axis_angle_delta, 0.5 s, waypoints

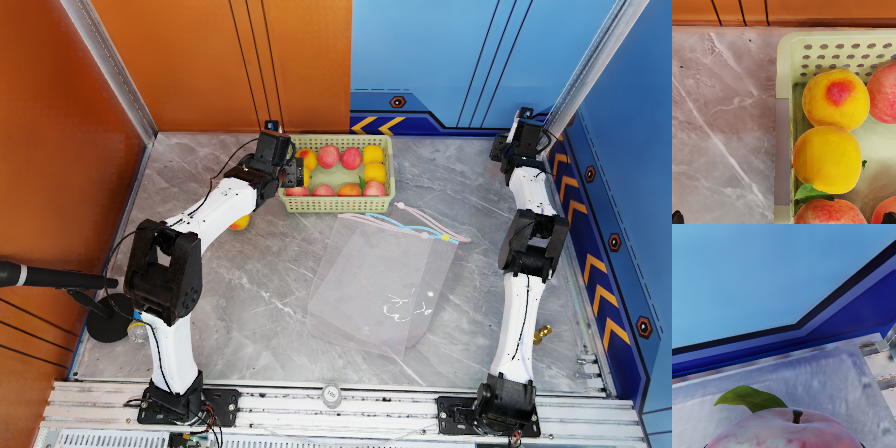R 703 -465 43, 81 -21 -55, -24 -97 1, 55. L 527 158 141, 74 2 -68, 3 -100 -1, 87. Camera -99 -11 933, 51 3 -86, 3 -100 -1

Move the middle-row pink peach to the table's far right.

right position: 0.4 -0.1 0.6; rotation: 0.17 -0.95 0.25 2.0; gripper: 5.0
left position: 0.1 0.0 0.1; rotation: -0.66 0.59 -0.46 0.4; gripper: 8.7
